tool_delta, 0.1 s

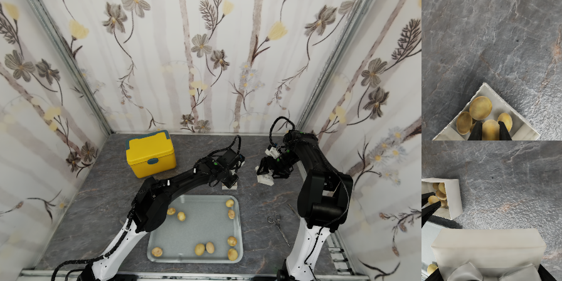R 252 687 432, -43 90 2, 90 43 -1, 72. L 102 756 451, 37 87 33, 67 0 -75, 15. Camera 803, 1 73 68, 100 -1 0

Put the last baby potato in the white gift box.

R500500500500500500497 L504502500499502501513
